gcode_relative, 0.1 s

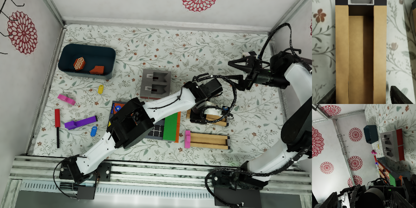R 382 -232 207, 22 96 -17, -24 -12 -96, 75. L 261 -175 21, -8 -39 -92, -98 18 1, 69. Camera 25 37 800, 34 0 -94, 5 -100 2

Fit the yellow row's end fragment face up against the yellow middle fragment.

T1 G91 G1 X0.0 Y0.0 Z0.0 A0.0 B0.0 C0.0 S74.8
T2 G91 G1 X2.4 Y1.0 Z9.5 A-0.1 B-0.1 C0.0 S70.2
